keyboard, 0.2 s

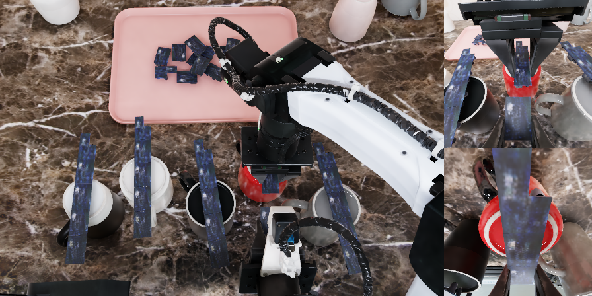R 90 678 229, 0 98 -19, 100 0 0, 26. L 84 670 141, -3 43 90, 100 4 1, 26. Camera 787, 2 93 38, 100 -2 0

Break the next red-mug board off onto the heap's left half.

R> f4 x26 L> a20 r21 w2 k5 e2 x26
